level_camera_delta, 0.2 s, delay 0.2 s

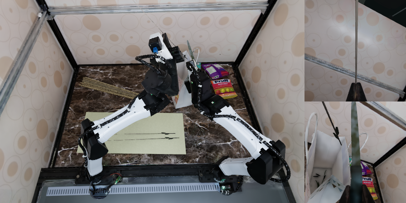R 206 649 559, 14 28 95, 89 -46 0, 17. L 42 412 517, -8 -34 94, 91 -41 -7, 1. Camera 985, 0 85 53, 100 0 0

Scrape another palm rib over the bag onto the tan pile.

R492504500500500500483 L507510506500500500499
